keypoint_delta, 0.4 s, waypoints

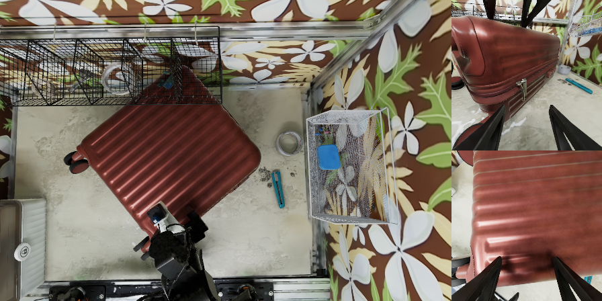R -135 674 -131, -32 82 48, 84 0 55, 76. L -119 810 -266, 15 4 99, 99 0 -15, 65. Camera 933, 0 100 7, 100 0 0

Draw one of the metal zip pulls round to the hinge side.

R505503497510507496504508488 L497502501500502502490499500
